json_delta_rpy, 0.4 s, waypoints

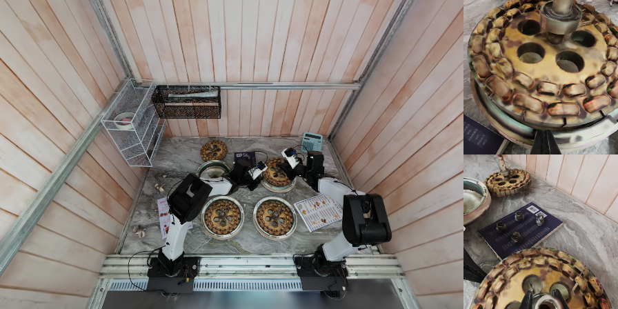R 421 -188 147, 65 61 -45, 71 -71 5, 15. L 393 -92 66, 39 -76 -52, -89 -45 0, 0. Camera -138 49 907, 64 1 -77, 0 -100 -2

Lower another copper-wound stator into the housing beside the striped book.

{"right": {"position": {"x": 15.5, "y": -0.3, "z": 24.6}, "rotation": {"roll": 0.3, "pitch": -7.5, "yaw": 0.0}, "grip": 0.00}, "left": {"position": {"x": -0.7, "y": 1.0, "z": -1.9}, "rotation": {"roll": 0.3, "pitch": 0.5, "yaw": -0.3}}}
